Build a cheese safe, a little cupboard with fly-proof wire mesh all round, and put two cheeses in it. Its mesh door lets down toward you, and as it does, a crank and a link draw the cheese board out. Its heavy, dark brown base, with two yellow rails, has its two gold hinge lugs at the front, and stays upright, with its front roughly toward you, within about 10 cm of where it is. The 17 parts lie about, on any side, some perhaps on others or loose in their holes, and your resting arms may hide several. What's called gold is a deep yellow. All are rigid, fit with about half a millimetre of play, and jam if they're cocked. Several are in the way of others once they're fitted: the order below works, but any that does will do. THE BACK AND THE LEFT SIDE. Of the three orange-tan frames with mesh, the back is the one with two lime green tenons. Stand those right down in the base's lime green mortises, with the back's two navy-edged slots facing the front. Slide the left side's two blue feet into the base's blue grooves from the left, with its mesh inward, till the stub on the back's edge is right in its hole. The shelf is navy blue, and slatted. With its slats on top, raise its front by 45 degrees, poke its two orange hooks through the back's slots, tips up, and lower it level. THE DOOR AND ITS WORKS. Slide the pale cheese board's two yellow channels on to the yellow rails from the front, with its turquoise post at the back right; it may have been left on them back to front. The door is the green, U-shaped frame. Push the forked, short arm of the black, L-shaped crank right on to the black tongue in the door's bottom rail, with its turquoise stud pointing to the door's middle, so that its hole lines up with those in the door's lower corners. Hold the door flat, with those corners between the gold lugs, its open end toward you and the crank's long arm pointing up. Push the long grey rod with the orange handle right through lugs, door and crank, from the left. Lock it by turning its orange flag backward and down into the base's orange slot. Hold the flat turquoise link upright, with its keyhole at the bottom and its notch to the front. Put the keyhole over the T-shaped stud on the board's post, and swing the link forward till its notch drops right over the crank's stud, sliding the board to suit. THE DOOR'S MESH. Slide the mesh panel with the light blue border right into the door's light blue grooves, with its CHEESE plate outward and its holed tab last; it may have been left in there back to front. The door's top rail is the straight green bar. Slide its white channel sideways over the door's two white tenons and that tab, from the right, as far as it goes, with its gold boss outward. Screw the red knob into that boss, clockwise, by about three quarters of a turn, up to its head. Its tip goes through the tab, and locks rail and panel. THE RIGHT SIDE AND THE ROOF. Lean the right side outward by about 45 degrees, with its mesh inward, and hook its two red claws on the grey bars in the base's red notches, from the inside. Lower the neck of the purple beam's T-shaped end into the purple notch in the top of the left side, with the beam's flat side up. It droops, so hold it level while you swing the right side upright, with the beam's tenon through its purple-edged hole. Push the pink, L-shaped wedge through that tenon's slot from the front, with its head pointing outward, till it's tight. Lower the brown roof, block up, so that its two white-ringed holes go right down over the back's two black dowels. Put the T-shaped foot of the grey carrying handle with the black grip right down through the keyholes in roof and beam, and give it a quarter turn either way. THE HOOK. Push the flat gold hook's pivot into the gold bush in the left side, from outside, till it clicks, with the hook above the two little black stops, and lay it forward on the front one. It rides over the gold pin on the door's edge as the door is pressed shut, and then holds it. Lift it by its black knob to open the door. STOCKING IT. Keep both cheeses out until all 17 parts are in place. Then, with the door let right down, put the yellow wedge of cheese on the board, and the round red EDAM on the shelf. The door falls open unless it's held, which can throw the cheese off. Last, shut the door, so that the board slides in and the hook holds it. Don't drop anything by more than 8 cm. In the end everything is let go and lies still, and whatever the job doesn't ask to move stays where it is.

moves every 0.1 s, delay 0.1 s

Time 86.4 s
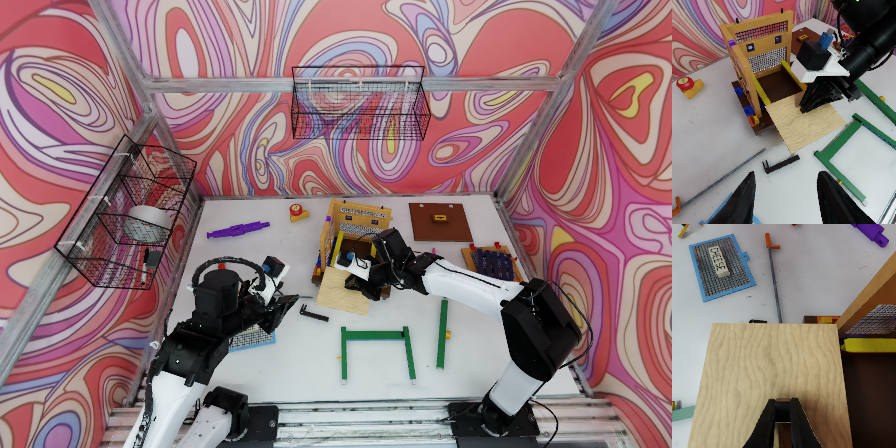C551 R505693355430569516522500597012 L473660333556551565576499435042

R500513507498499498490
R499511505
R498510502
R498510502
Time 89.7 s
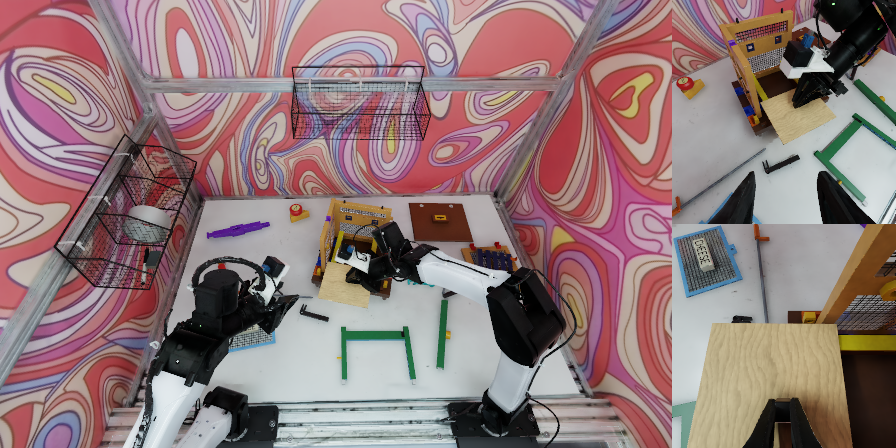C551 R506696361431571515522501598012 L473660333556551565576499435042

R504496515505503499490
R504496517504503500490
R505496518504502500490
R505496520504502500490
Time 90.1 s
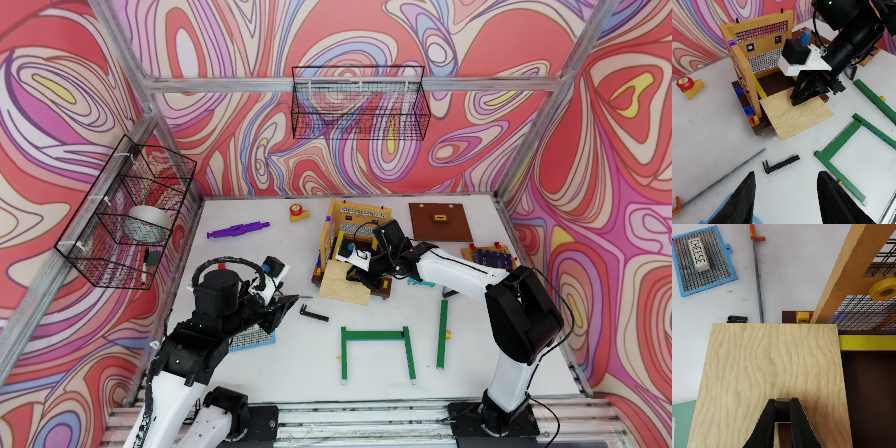C551 R507696364431571515522501597012 L473660333556551565576499435042

R505496519504502500490
R505496516504502500490
R505496516504502499490
R505496517504502499490
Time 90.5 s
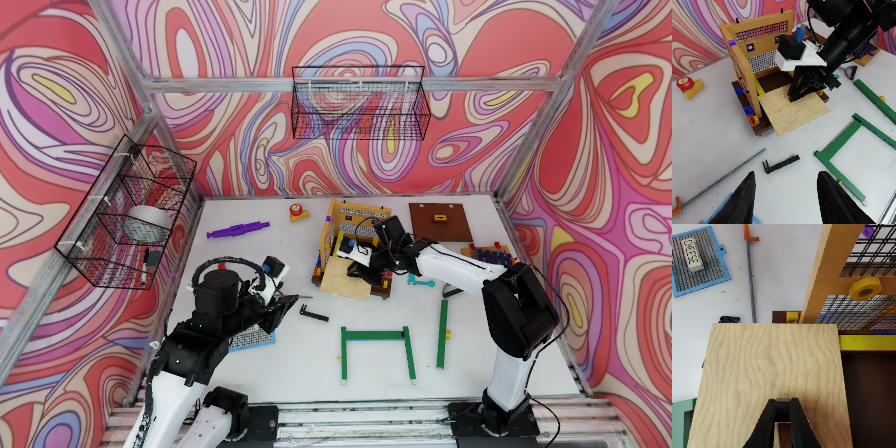C551 R507696366431571515522501597012 L473660333556551565576499435042

R505496517504502500490
R504497513503501500490
R503498511501500500490
R503499511500500500490
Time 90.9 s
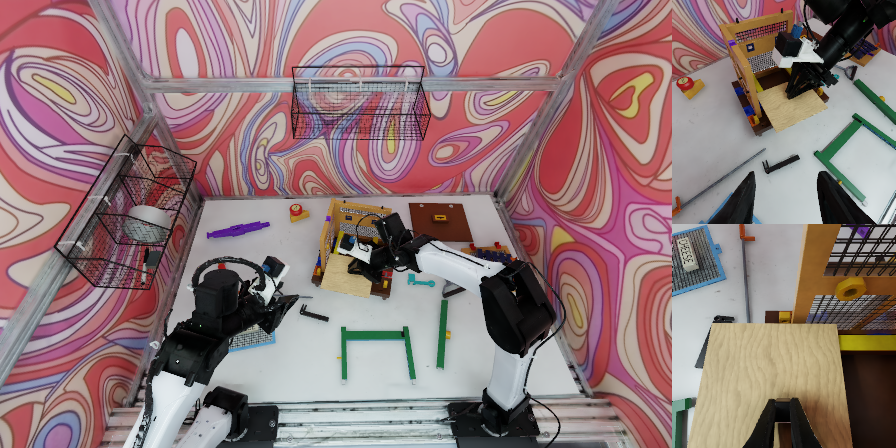C551 R508696369431571515522500597012 L473660333556551565576499435042

R502500508499499500490
R501500503
hold
hold
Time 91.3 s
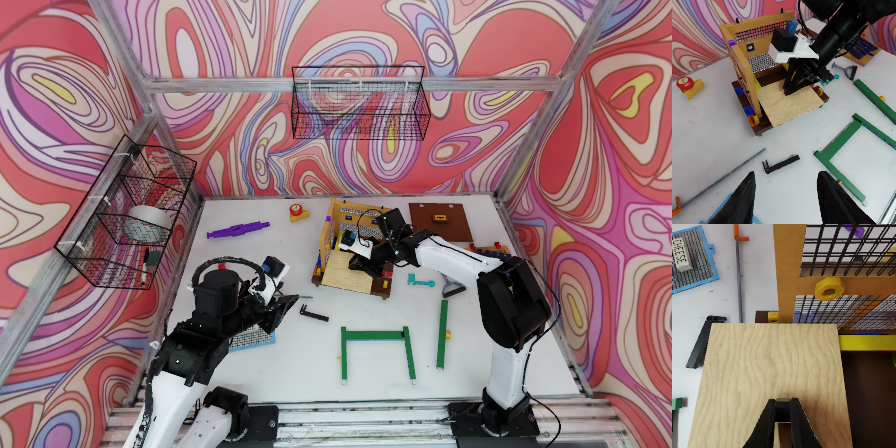C551 R508696372431571515522501598012 L473660333556551565576499435042

hold
hold
hold
hold
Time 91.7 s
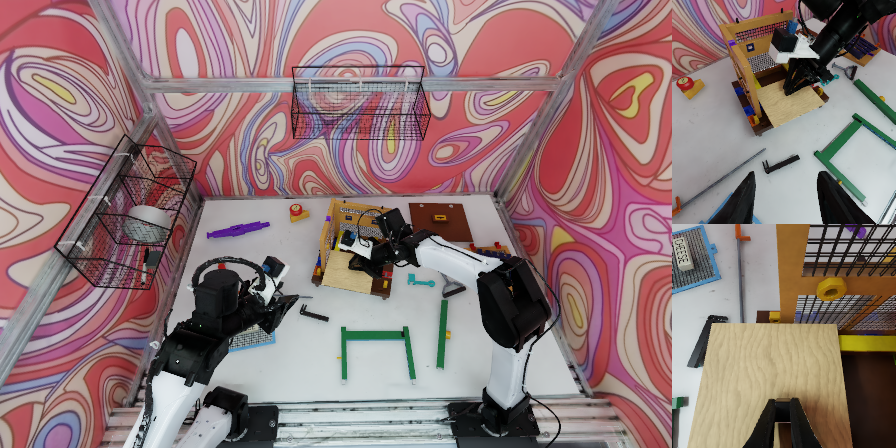C551 R508696372431571514521501598012 L473660333556551565576499435042

hold
R500500500500500500526 L499500501499499500500
R500500500500500500526 L497501502
R512491498500501500520 L498500502
R524483495
R534474492
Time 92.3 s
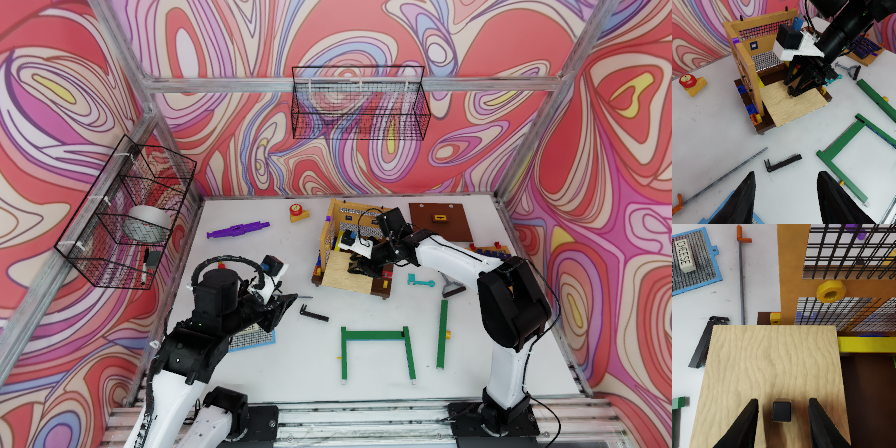C551 R509696372431571514521502598036 L472660334555551566577498437042

R541476486501506499500
R544486480501509499500 L501498499
R543500478499511498500
R543509487500515497483 L501498499
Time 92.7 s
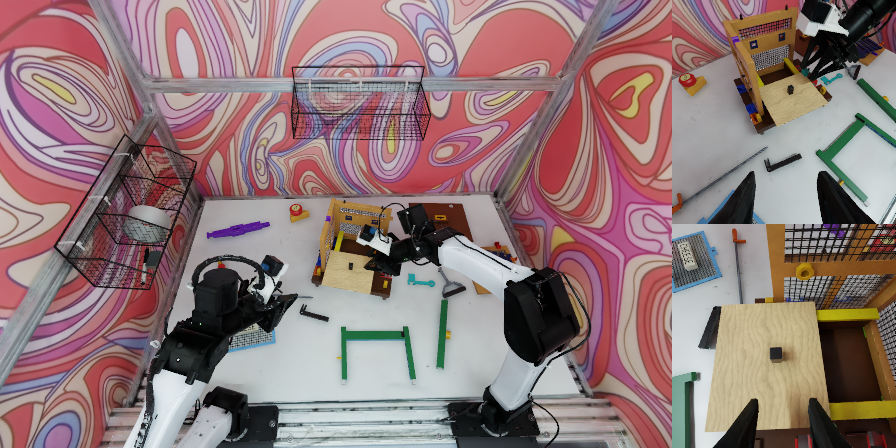C551 R523689368431570519528501596036 L472661334555552566577498437042

R544512496502519497483 L501498500
R538511499503519497490 L501498500
R539509502504521498500 L501498500
R541508505505522499500 L500498500
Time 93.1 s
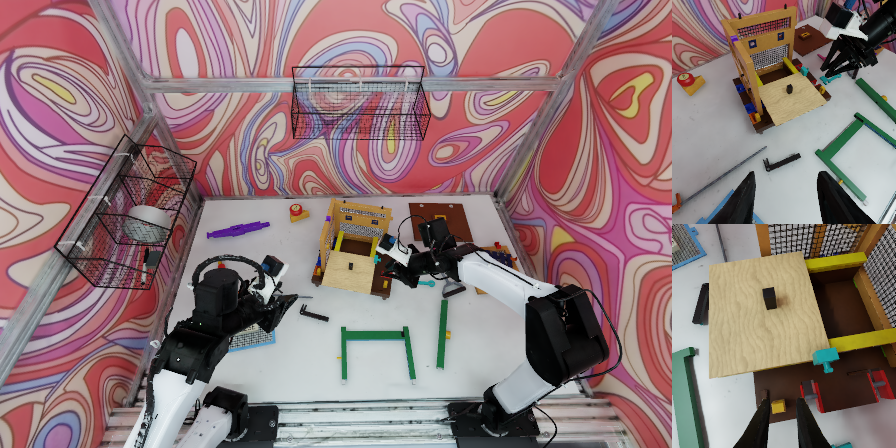C551 R534693366436572527541502591020 L472661334555552565577498436042

R537507505505520499500 L500498500
R540507505505521499500 L500498500
R541507505506522499500 L500498501
R537507503505520499500 L500498501
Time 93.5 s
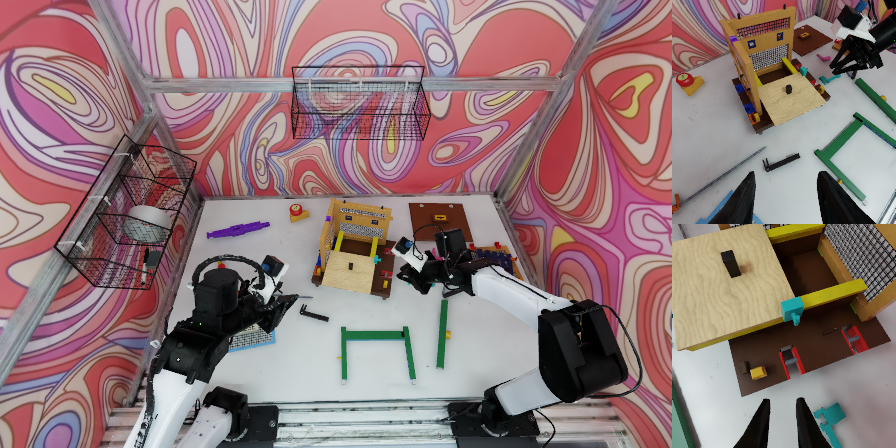C551 R545697366442571539556500583020 L472661333556552565577497436042

R540506503505521499500 L500498501
R541506503505522499500 L500498500
R537506502505520499500
R539506502505521499500
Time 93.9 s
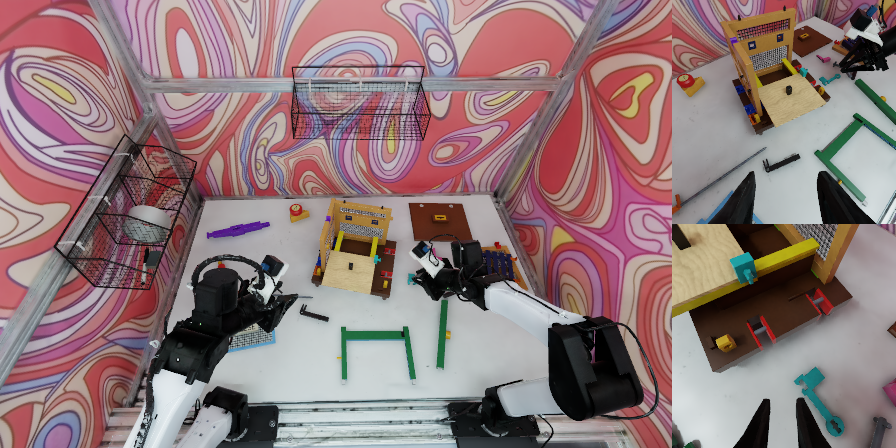C551 R556700365451571551570498571020 L472660334556551565577498436042

R542506501506523500500
R537505501505520500500
R539505500506522500500
R541504500507523500500
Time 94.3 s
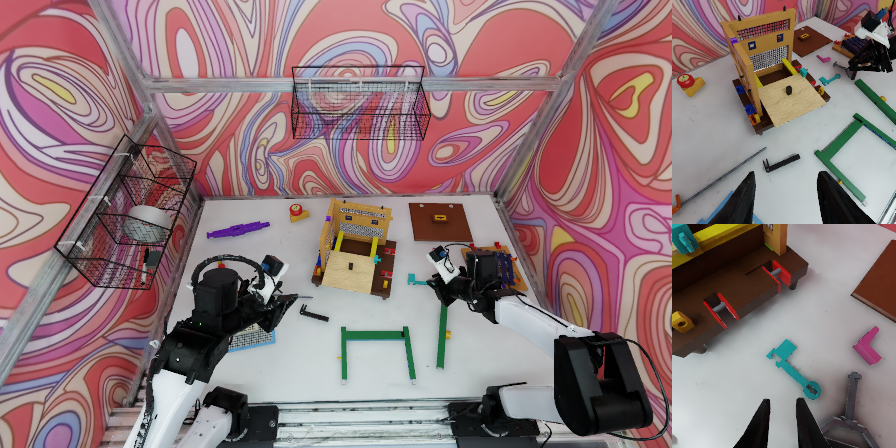C551 R567703364460569560582497558020 L472660334556551565577498436042

R536504499506520500500
R539503499506522500500
R541502499508523501500
R548505495508527501500
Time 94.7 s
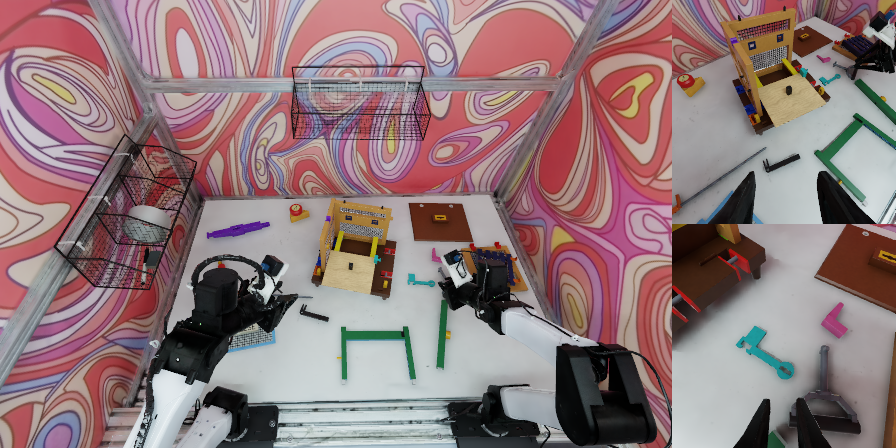C551 R577706364471567568591496542020 L472660334556551565577498436042

R550505493509529501500
R547502495510529502500
R544499496511527502500
R534496498510522501500
